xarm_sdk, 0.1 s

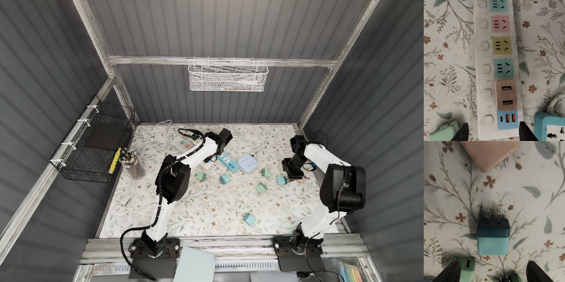R 311 -335 76, -2 2 -100, -100 -7 2, 62. L 421 106 121, 44 36 -82, 73 -68 9, 47. Camera -112 80 887, 63 -2 -78, -2 -100 1
right.set_servo_cartesian([310.9, -334.7, 76.0, 179.1, 1.2, -86.2])
right.set_gripper_position(559)
left.set_servo_cartesian([421.2, 106.3, 120.8, 173.9, -34.3, 50.5])
left.set_gripper_position(423)

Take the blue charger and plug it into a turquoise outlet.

right.set_servo_cartesian([311.8, -339.5, 73.0, 179.2, 0.5, -87.8])
right.set_gripper_position(567)
left.set_servo_cartesian([398.5, 79.3, 135.5, 163.2, -31.1, 50.8])
left.set_gripper_position(421)
